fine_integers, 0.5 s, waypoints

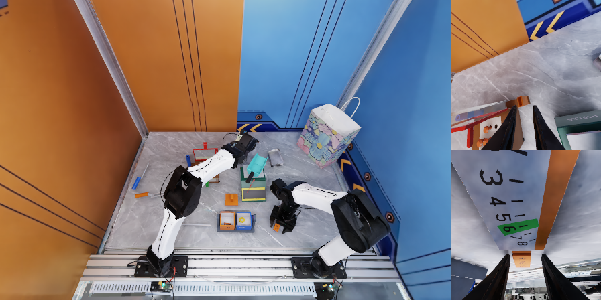R 154 -176 15, -27 14 -95, -47 -88 1, 48. L 481 18 152, 73 9 -67, -18 -93 -32, 24. Camera -124 54 879, 64 1 -76, 1 -100 0
15403,-17578,1473,-29475,7350,4610,4760,48109,1773,15232,-26514,4364,-11379,2418

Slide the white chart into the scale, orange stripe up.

15587,-17359,1479,-29282,7468,4451,0,48109,1773,15233,-26513,4367,-11378,2440
